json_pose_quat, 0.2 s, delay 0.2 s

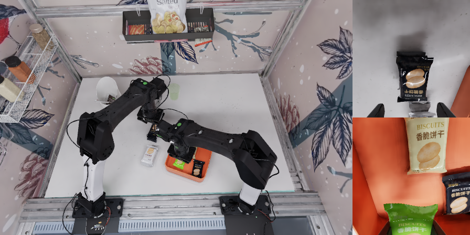R 186 -49 74, -2 -2 -100, -44 -90 2, 40. L 350 85 101, -2 1 -100, -31 -95 0, 59. Camera -91 -34 866, 52 1 -85, -2 -100 -2
{"right": {"position": [0.186, -0.049, 0.074], "rotation": [0.010, 0.974, -0.226, -0.006], "gripper": 0.040}, "left": {"position": [0.350, 0.085, 0.101], "rotation": [0.004, -0.987, 0.159, 0.009], "gripper": 0.059}}

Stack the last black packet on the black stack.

{"right": {"position": [0.190, -0.098, 0.117], "rotation": [0.003, 0.973, -0.229, -0.003], "gripper": 0.037}, "left": {"position": [0.347, 0.085, 0.103], "gripper": 0.055}}
